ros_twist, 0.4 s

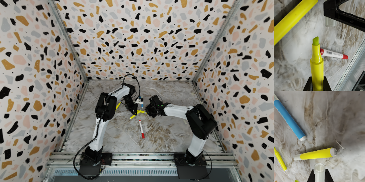R 338 -41 51, 37 40 -84, -61 -58 -55, 14. L 308 55 66, -46 -39 -80, -59 -54 60, 14. Camera -133 53 875, 64 -1 -77, 0 -100 1

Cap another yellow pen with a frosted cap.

right_twist: {linear: {x: -0.002, y: -0.001, z: -0.002}, angular: {x: -0.01, y: 0.00, z: 0.00}}
right_gripper: {position: 0.000}
left_twist: {linear: {x: 0.001, y: 0.000, z: -0.001}, angular: {x: -0.01, y: -0.01, z: 0.00}}
left_gripper: {position: 0.000}
